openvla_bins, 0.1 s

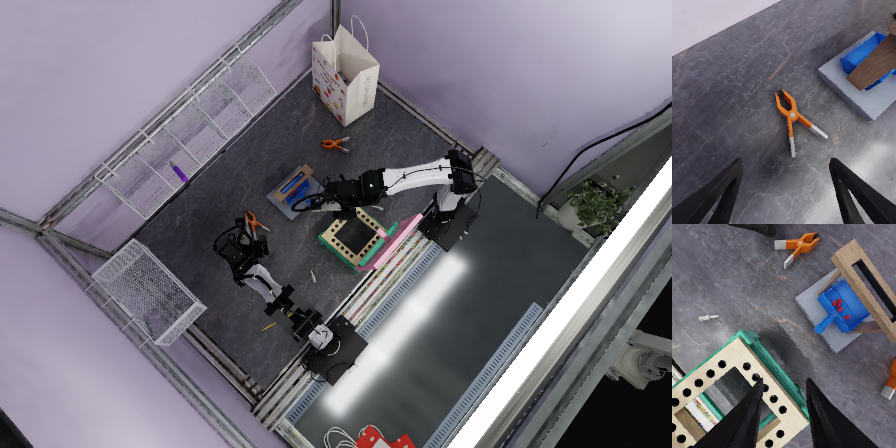R -10 -42 1404, -45 27 85, -15 -96 22, 42. L -295 47 1465, -9 -45 89, 99 -13 3, 84. Camera 1498, 0 -27 -96

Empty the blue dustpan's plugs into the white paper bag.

122 127 133 128 128 153 114 128 128 128 128 128 128 235
